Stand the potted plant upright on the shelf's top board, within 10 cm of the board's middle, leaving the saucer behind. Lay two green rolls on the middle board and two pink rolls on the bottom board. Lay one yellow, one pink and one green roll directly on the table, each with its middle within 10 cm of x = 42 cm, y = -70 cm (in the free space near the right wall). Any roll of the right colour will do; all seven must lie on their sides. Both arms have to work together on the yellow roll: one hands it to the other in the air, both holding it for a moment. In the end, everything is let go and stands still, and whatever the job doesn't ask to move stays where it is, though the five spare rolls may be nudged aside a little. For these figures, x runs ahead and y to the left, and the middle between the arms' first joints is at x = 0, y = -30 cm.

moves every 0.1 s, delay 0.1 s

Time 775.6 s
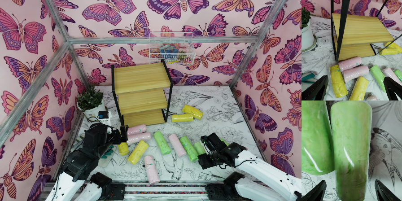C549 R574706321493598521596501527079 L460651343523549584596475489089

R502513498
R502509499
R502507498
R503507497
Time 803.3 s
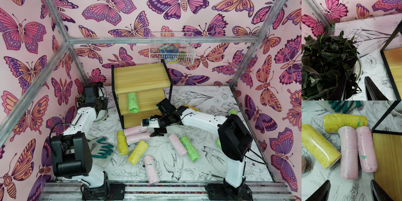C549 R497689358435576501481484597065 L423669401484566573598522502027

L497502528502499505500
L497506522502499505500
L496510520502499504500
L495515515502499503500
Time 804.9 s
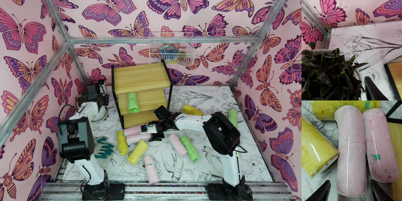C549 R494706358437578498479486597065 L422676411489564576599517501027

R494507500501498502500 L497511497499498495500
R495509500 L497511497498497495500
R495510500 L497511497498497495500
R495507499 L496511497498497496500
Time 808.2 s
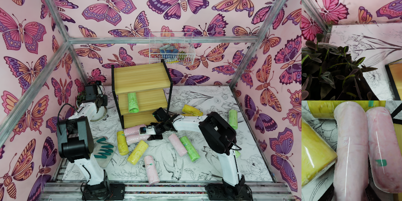C549 R492709358436576498478484596041 L420678411489565576599511505010

L504502499
L503502499
L503501500
R500493500 L502501500
R500487501 L502501500
R500479501 L502501500
R500472501 L502500500
R501463502 L502500500
R501455502502501502490 L502500500
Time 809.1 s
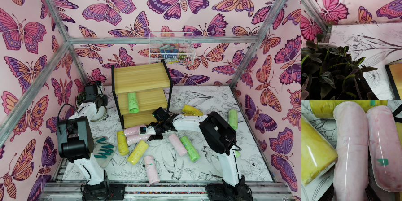C549 R493709357438578495477488597041 L420678411489565576599511505010

R510450503503507503490 L502501500
R520449504504512503490
R533456503503517503490
R542467503501521501490
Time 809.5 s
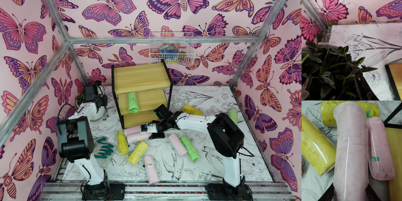C549 R496699356437577498481487597041 L420678411490565576599511504010

R539477507501521501490
R538479510502522502490
R538477510503523503490
R534477510503522503490
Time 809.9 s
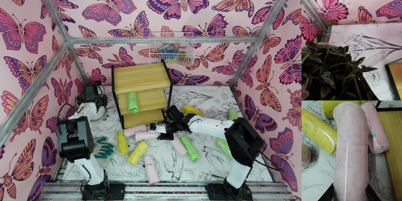C549 R511696353439579508500490600041 L420678411490565576599511504010

R536475513504523503490
R537477514504524504490
R535481512504522503490
R537482512504523503490
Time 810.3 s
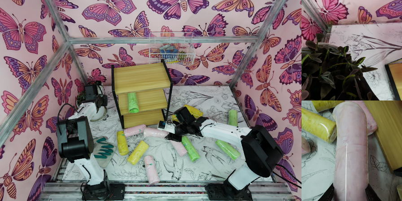C549 R521693353441579518517491598041 L420678411490565576599511504010

R538481513504524503490
R534483512504521503490
R537483513504522503490
R540485512503524503490
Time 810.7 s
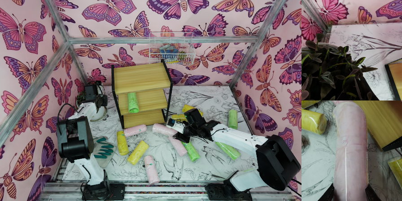C549 R533690354446578530537491592041 L420678411490565576599511504010

R536488511503521502490
R538487511503522502490
R541488512502523502490
R536490510502521502490
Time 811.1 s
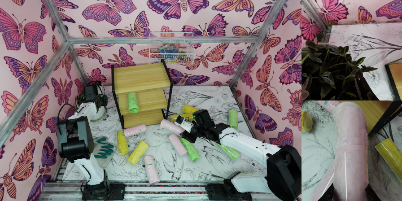C549 R543689355451578538553492585041 L420678411490565576599511504010

R539491511502523502490
R541492511502524502490
R535493511503520502490
R538492513503522502490
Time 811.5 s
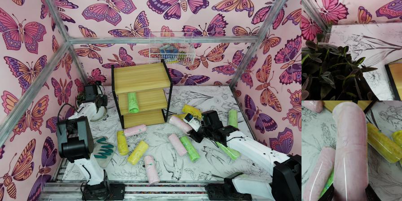C549 R555688357458578547569493572041 L420678411490565576599511504010

R540492514503523502490
R534492513504520501490
R536493515504522501490
R538494516504524501490
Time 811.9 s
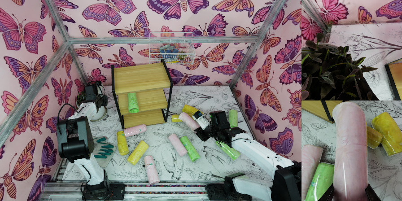C549 R566689360468578553582495557041 L420678411490565576599511504010

R533493515504520501490
R537493519505522501490
R538493521506524502490
R532493519506520501490
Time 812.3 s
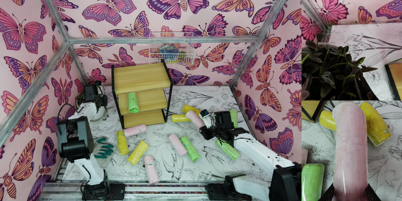C549 R575690362477579557591497541041 L420678411490565576599511504010

R535497521506522501490
R538499523505524501490
R533497520506521500490
R536498522506522500490
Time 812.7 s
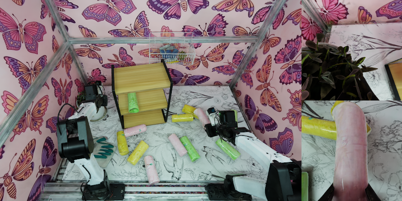C549 R584692366486579559597498525041 L420678411490565576599511504010

R538498525507524500490
R534497523506521500490
R537499525506523499490
R539496529508524499490
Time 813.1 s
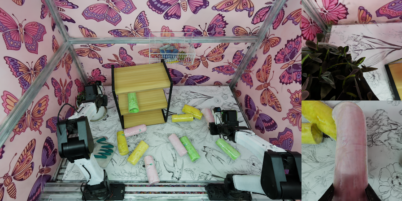C549 R592697369497581558600499507041 L420678411490565576599511504010

R536493529509521499490
R538494532510522499490
R537493534510522498490
R533492532510520498490
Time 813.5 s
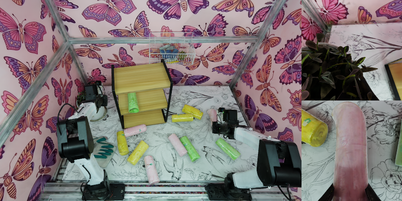C549 R600702372506583556599500490041 L420678411490565576599511504010

R530493529510518498490
R527493527510515498490
R526494527510514497490
R522492523509512497490
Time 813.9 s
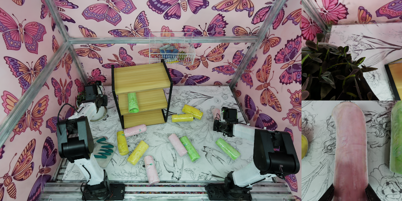C549 R607707378513582556597501476040 L420678411490565576599511504010

R519494517507510497490
R517496513506509497490
R517497513506508497490
R517498511505508497490
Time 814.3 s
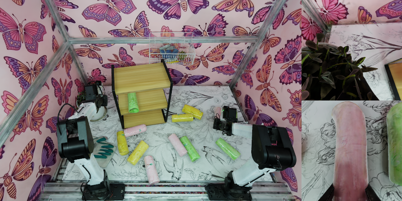C549 R608708380515580558596501473040 L420678411490565576599511504010

R516499509504507497490
R515501507503507497490
R514502506502507497490
R513501504501506497490
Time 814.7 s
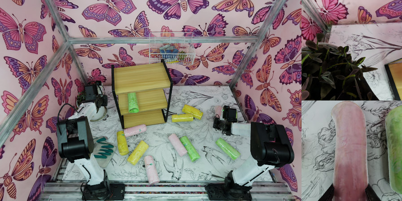C549 R610709383517578560596502471040 L420678411490565576599511504010

R512500502501506498490
R511499500500506498490
R511499500500506498490
R511499500500506498490
R511499500500505498490
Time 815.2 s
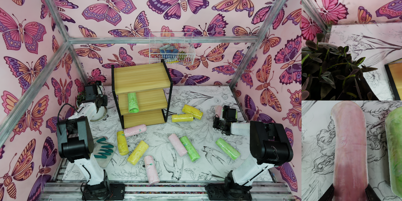C549 R610710383517578561596502471040 L420678411490565576599511504010

R510499499500505498490
R508499499500504498490
R505499499
R502500500
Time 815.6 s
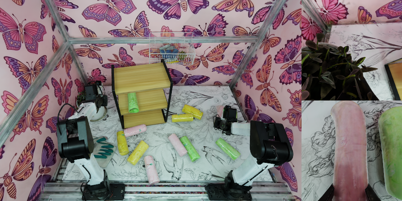C549 R612709383521577560594500466040 L420678411490565576599511504010

hold
hold
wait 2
R499499501500499500527
R499499501500499500527
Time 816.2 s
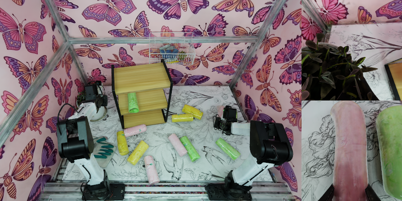C549 R613710383522577559594500466042 L420678411490565576599511504010

R499499501500499500524
R499497502
R500496503
R500496503
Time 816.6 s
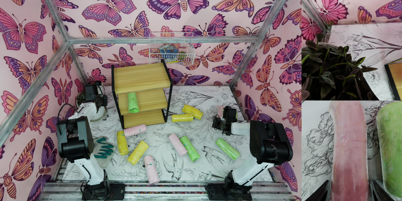C549 R613710382522578558594499466066 L420678411490565576599511504010

R499496503 L501495500
R499496503 L501490500
R498488501 L501482500
R498480499 L501475499
R496466495 L500463499
R495455492 L498452499504500502490
